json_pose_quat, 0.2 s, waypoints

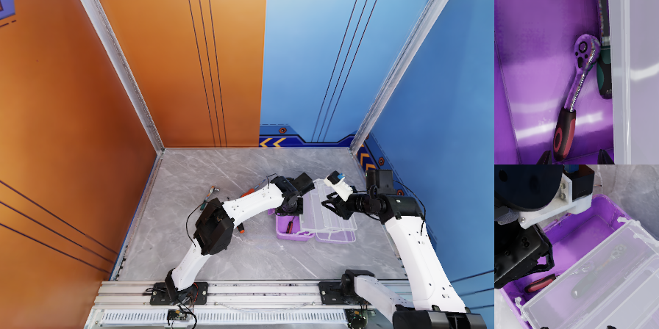R 248 -229 245, 49 51 -71, 72 -70 -1, 35. L 275 -123 115, 18 -26 -95, -18 -96 23, 28. Camera -126 57 880, 65 0 -76, 0 -100 0
{"right": {"position": [0.248, -0.229, 0.245], "rotation": [0.153, -0.851, -0.357, -0.352], "gripper": 0.035}, "left": {"position": [0.275, -0.123, 0.115], "rotation": [0.126, 0.984, -0.078, 0.103], "gripper": 0.028}}

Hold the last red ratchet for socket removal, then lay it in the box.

{"right": {"position": [0.249, -0.229, 0.245], "rotation": [0.153, -0.850, -0.362, -0.351]}, "left": {"position": [0.265, -0.053, 0.135], "rotation": [0.082, 0.986, -0.057, 0.137]}}
